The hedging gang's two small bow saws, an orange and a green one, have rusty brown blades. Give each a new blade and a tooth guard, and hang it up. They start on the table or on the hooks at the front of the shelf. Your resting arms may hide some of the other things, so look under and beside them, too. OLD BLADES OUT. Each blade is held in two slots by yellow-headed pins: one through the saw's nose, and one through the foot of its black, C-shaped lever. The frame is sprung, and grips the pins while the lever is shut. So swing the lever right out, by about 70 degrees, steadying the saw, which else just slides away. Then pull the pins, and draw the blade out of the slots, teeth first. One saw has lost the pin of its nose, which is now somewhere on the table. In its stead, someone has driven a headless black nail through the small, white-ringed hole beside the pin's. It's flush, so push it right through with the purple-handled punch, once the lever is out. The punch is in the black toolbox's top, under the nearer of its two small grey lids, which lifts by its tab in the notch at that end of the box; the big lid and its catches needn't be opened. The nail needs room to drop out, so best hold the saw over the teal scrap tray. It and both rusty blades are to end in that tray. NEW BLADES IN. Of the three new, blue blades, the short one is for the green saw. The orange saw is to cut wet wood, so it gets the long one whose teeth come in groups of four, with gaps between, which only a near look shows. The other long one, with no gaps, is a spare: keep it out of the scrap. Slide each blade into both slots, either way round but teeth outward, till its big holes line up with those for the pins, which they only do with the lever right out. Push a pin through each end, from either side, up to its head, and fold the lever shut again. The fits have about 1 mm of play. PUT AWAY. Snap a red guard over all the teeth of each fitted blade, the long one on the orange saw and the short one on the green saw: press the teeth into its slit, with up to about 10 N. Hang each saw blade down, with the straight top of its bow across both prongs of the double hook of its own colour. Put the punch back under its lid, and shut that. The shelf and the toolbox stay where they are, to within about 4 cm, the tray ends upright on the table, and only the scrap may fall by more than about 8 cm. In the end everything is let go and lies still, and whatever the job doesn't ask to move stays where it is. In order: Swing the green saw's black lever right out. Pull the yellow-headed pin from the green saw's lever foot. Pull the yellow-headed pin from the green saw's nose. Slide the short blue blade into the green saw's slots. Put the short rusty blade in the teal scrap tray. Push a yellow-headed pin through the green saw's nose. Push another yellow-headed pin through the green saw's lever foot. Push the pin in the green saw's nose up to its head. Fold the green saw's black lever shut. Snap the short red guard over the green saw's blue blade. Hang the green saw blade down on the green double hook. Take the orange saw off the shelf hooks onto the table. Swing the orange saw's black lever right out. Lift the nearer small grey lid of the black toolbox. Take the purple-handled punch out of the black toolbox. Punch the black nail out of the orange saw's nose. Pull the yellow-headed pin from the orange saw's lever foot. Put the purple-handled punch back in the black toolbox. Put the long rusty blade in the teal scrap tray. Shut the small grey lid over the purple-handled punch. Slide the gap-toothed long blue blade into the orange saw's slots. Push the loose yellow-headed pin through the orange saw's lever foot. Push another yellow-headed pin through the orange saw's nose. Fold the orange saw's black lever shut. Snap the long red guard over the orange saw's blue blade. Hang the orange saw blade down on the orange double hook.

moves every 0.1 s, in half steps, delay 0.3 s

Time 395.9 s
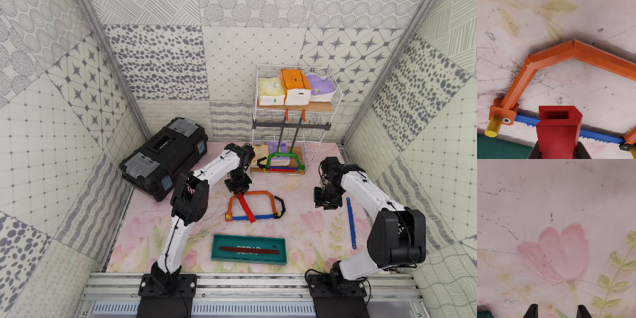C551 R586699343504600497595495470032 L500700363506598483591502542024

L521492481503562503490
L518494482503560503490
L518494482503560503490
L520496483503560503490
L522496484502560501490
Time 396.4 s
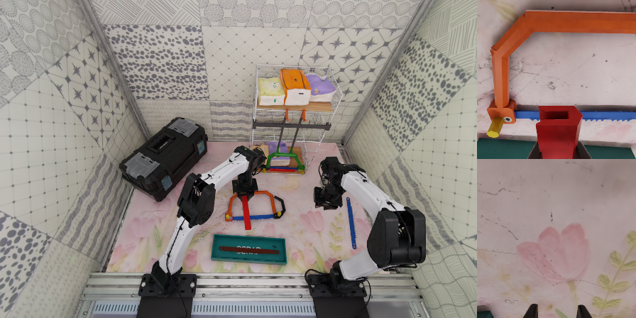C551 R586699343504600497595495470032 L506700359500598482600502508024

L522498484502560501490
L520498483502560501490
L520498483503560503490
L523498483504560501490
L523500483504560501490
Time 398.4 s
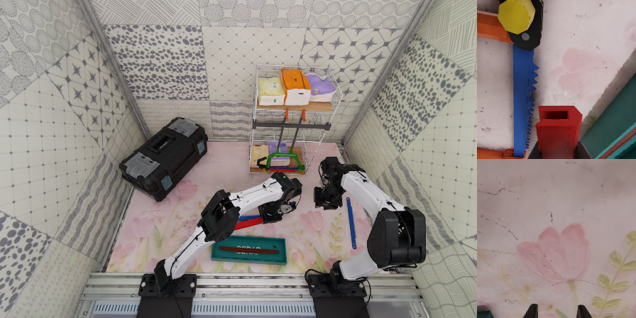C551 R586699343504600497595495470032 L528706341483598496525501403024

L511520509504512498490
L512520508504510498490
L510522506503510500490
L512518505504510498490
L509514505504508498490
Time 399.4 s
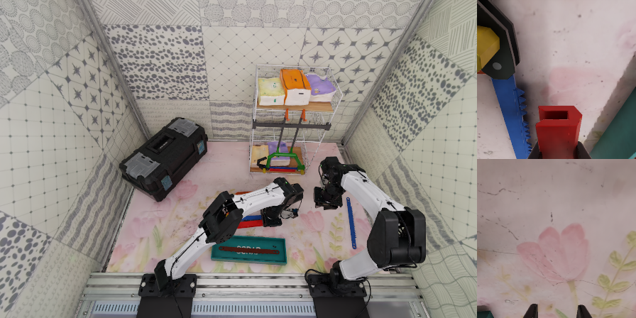C551 R586699343504600498595495470032 L530711341483598498513501401024

L508498507
L505498504
L504498501
hold
hold
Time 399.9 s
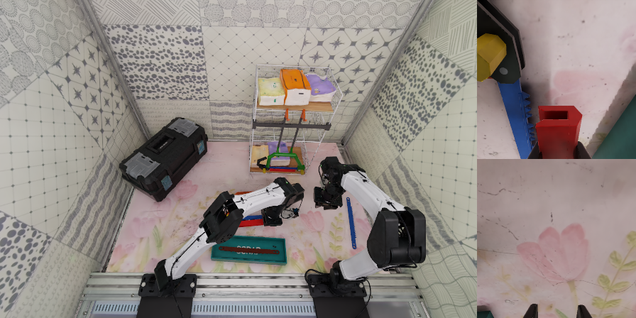C551 R586699343504600498595495470032 L531711342483599500512502401024

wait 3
L497512500500506500490
L497522500500510500490
L497522500500510500490
L494524498499508502490
L497520497
L494524498
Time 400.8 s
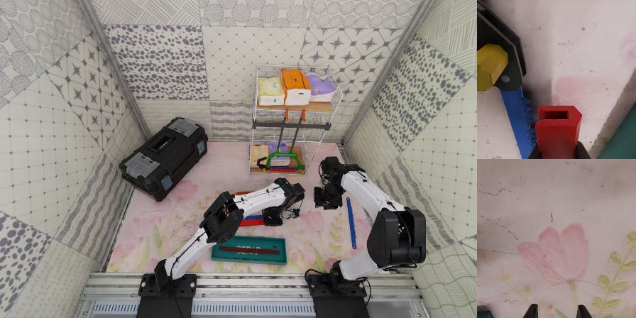C551 R586699343504600498595495470032 L532712342484599501509502400024

L493524496
L493526496
L493528496
L493524496
L493518496
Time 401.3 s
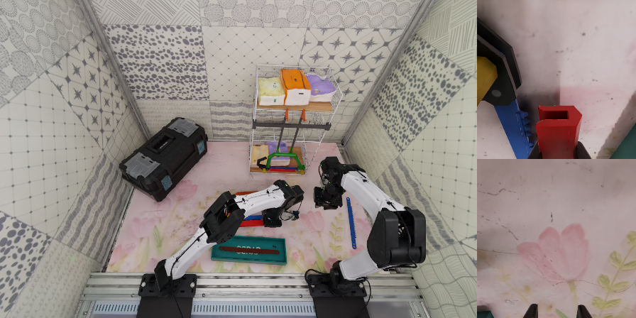C551 R586699343504600498595495470032 L532715342485599501507503400024

L493512496
L493510496
L490510497
L490510497
L491508495
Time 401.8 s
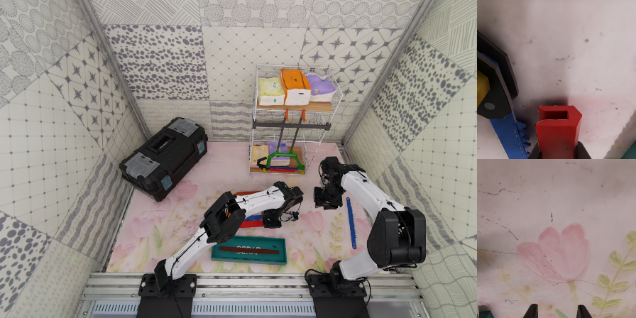C551 R586699343504600498595495470032 L532717342485599502507503400024

L496502499
hold
hold
hold
L500498500501500498514
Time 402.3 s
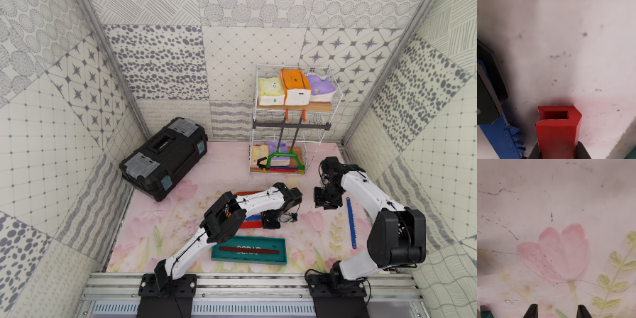C551 R586699343504600498595495470032 L531718342483599501506502400024

L503498500501500498509
L503498500501500498507
L504494501
L504486501
L503480500
L503470500
L503458500
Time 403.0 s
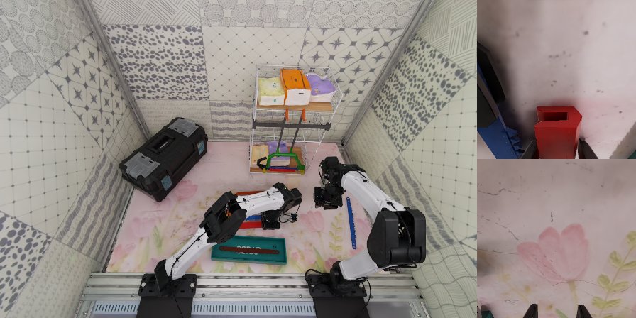C551 R586699343504600498595495470032 L531719342483599501506502400032

L502448501
L502440504
L469428518502498483500
L436414532502498467500
L439426532503498466540
L476442540507498464540
L514474530508502470522
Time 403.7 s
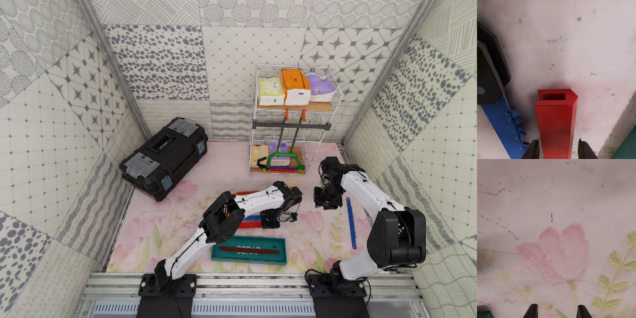C551 R586699343504600498595495470032 L530716341483598501505502400032

L518502507503506479500
L510502503500504482500
L510492506503502481500
L514478512503500481500
L515470513504498483500
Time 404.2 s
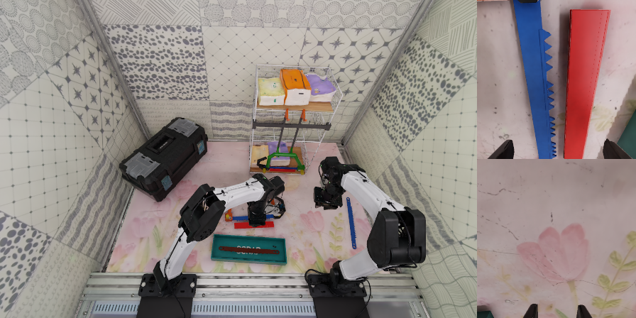C551 R586699343504600498595495470032 L518710346493600502507502400072

L515468513503498484500
L513468509503498487500
L512470508503498487500
L512468508503498487500
L510472506502498489500
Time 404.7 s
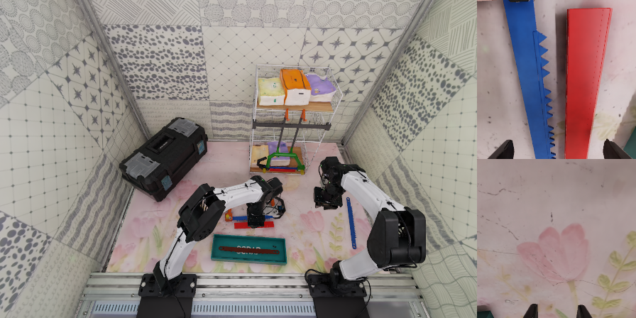C551 R586699343504600498595495470032 L518713346496600501505502400072

L505484504501498493500
L503496503
L503504500
L501504498
hold
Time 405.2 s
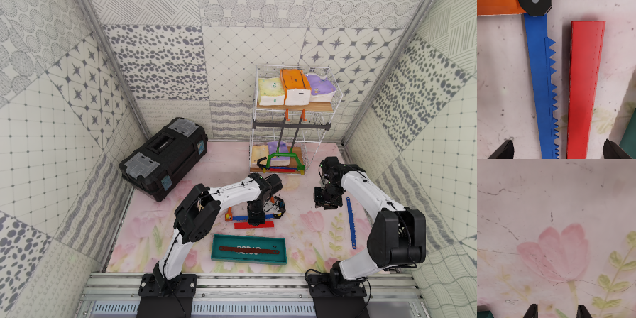C551 R586699343504600498595495470032 L519708347501600503506503400072

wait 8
L500514497
L502528494499498502500
L501538493
L498544490
L497540492
L498538493
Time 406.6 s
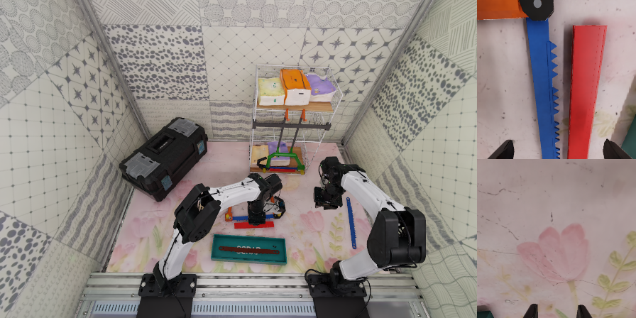C551 R586699343504600498595495470032 L520709347502600503507503400072

L500534494
L499532492
L498534490
L498536490
L498536490
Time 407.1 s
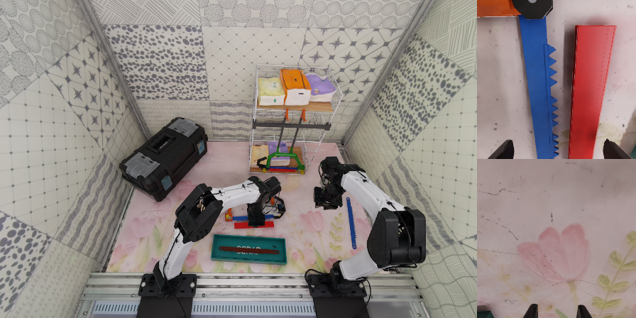C551 R586699343504600498595495470032 L519713347503600503507503400072

L498530490
L498524490
L498518490
L496518489
L495518490
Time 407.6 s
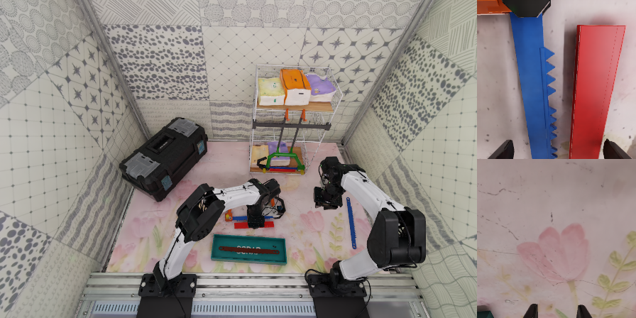C551 R586699343504600498595495470032 L519716347503600503507503400072

L495518490
L495516490
L497510492
L498504496
hold
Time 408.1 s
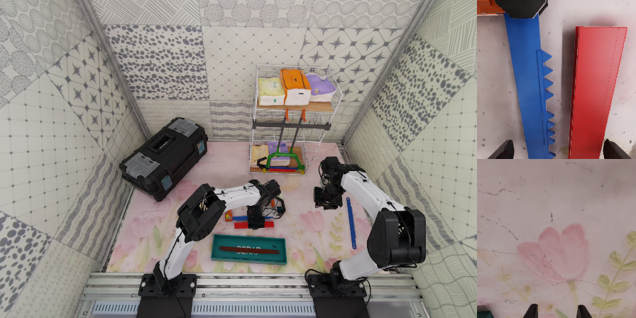C551 R586699343504600498595495470032 L519718346502600503508503400072

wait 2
L502498501502498501495
L502498501502498501495
L500498503503500500492
L500498503503500500492
L500498503503500500492
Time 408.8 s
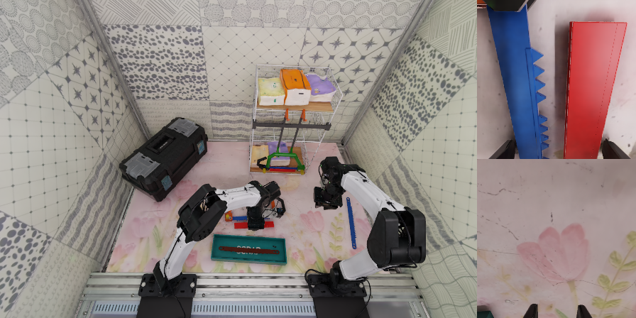C551 R586699343504600498595495470032 L519719345501600502508502400069

L499498502500500500492
L499498502500500500492
L499498502500500500492
L497498500500500500492
L498498499500500500492
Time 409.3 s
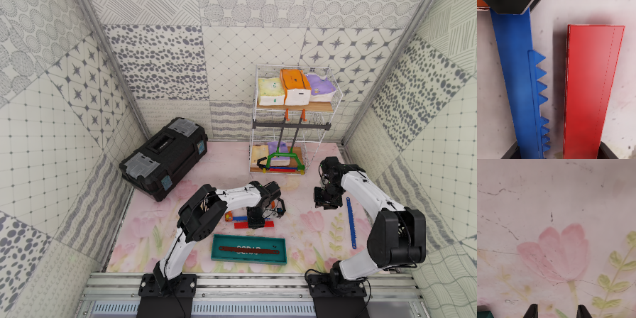C551 R586699343504600498595495470032 L519719345501600503508503400055

L498498499500500500492
L498498499500500500492
L498498499500500500492
L498498499500500500492
L498498499500500500492
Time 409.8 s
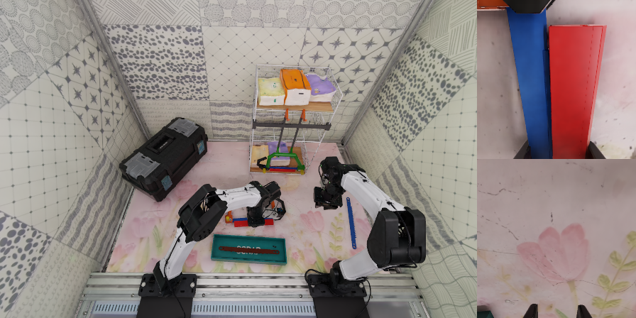C551 R586699343504600498595495470032 L519719345501600503508503400040

L498498499500500500492
L498498499498500499492
L498498499498500499495
L498498499500500500495
L500498497500502500506
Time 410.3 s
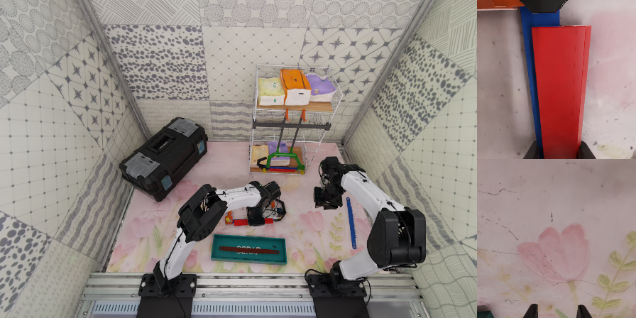C551 R586699343504600498595495470032 L519719345501600503508503400030

hold
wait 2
L503492500500500497522
L506486502501500496522
L507486504503500497513
L507486504
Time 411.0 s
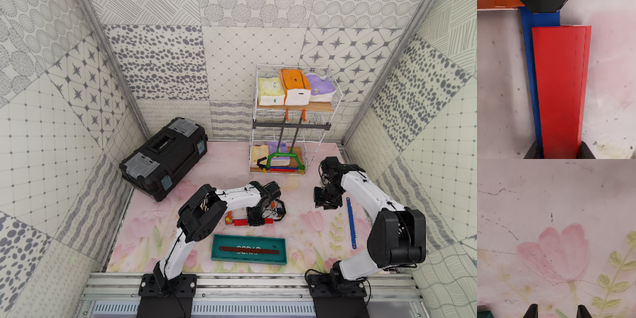C551 R586699343504600498595495470032 L519719345501600503508503400033

L505470504
L505452504501500498500
L496432505503494497500
L493420508504488495500
L494430510506474490500
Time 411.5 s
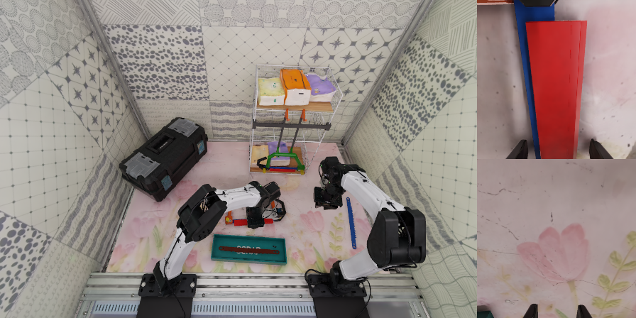C551 R586699343504600498595495470032 L518719345500600502508502400050

L495446512510464485500
L492464512512454484500
L488478514512448484500
L493482520513444482500
L496482526515444479500
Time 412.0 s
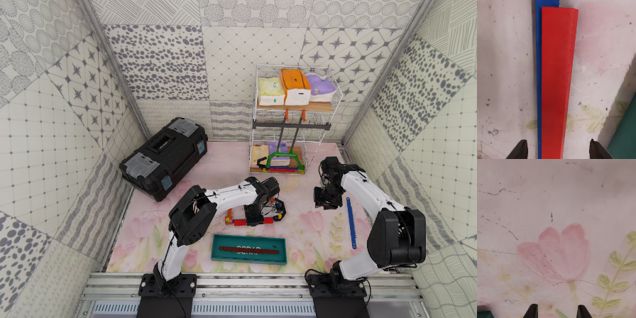C551 R586699343504600498595495470032 L516709343502600504518503402050

R474504506507494498540 L496480529518442479500
R447508512515488497540 L497478531518442479500
R422512517523484498535 L501478533520446480500
R416516518528486498515 L501480535518450482500
R422512523534490497508 L500480534518456482500
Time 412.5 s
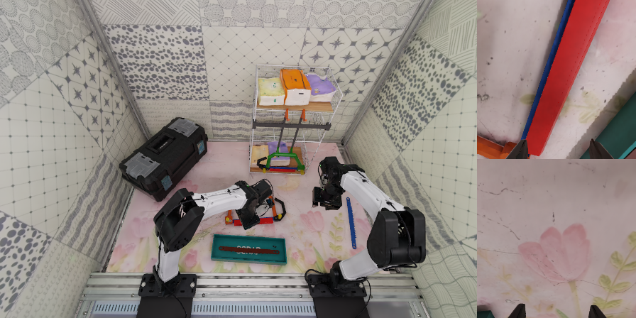C551 R584699344504600499596495473060 L509708340507599508546504411050

R424508530537492497500 L501480533519458484500
R424508533538492499500 L500480531519458484500
R425506535538492499500 L502478531519460484500
R427508535538492499500 L501480530519460484500
R433508535537494500500 L501480530517462486500
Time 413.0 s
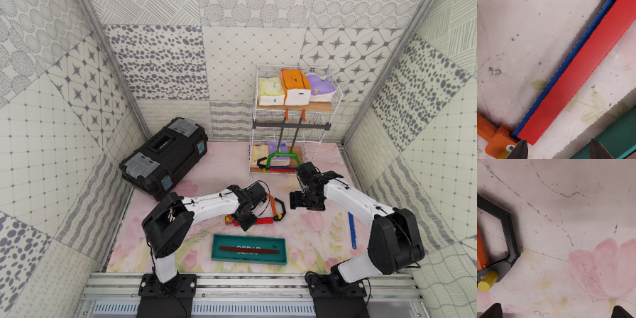C551 R566703345504599512599498487085 L506707340510598515567504426050

R444510534533496499500 L504480530516466487500
R455512530528498498500 L505480528516470487500
R472512526521500497500 L506482526515478489500
R486518520515502497500 L505482525516478490500
R496524517511504499500 L506482526515478492500
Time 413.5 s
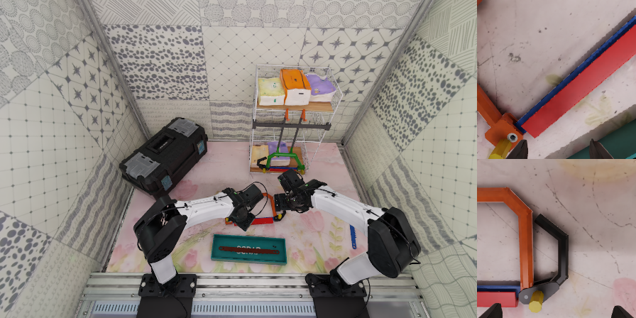C551 R552705349501595530600499497085 L503706340512597521581503441050

R498528514510504498500 L506482526515478492500
R500528513507504498500 L506482526513480490500
R498526511507502498500 L505482525513482490500
R498524511507502498500 L505480525515482492500
R499524510507502498500 L506480526515482492500
